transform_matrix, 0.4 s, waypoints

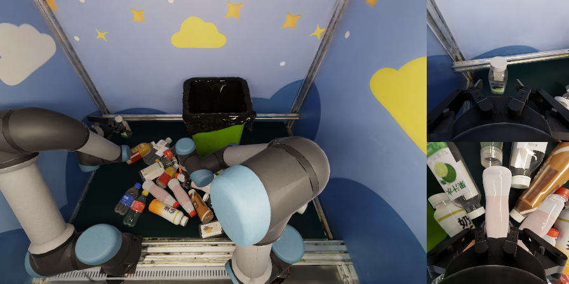R 309 38 37, 0 -1 -100, -93 38 0, 49. L 609 479 116, 80 -15 -58, -18 -98 0, 80. Camera -130 -64 880, 64 -1 -77, 0 -100 1
right matrix: -0.377 -0.926 0.000 0.309 -0.926 0.377 -0.005 0.038 0.005 -0.002 -1.000 0.037; gripper: 0.049
left matrix: 0.569 -0.181 0.802 0.609 -0.101 -0.983 -0.150 0.479 0.816 0.004 -0.578 0.116; gripper: 0.080

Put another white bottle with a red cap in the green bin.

right matrix: -0.377 -0.926 0.004 0.311 -0.926 0.377 -0.004 0.039 0.002 -0.005 -1.000 0.081; gripper: 0.009
left matrix: 0.569 -0.181 0.802 0.609 -0.102 -0.983 -0.150 0.479 0.816 0.004 -0.578 0.116
